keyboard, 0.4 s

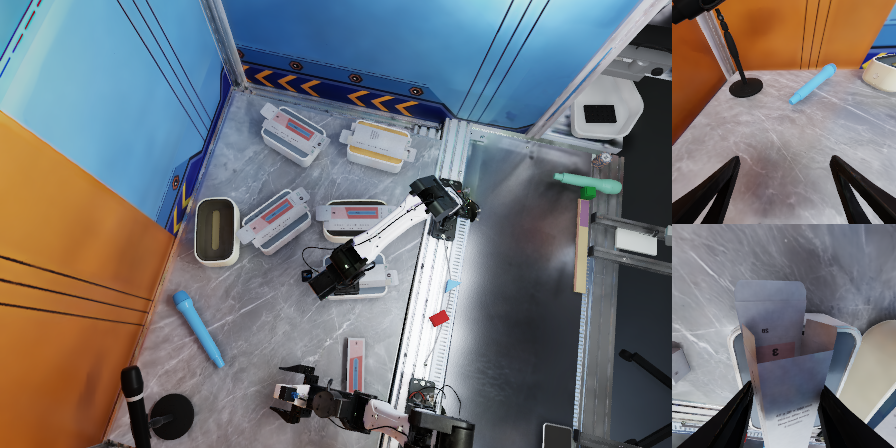R 23 1215 207, -2 100 3, -7 -3 100, 62. L -147 1208 -84, -91 37 18, 20 4 98, 93. Camera 1299, 0 96 29, 100 0 0

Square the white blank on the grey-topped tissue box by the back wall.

R> f2 w3 x7
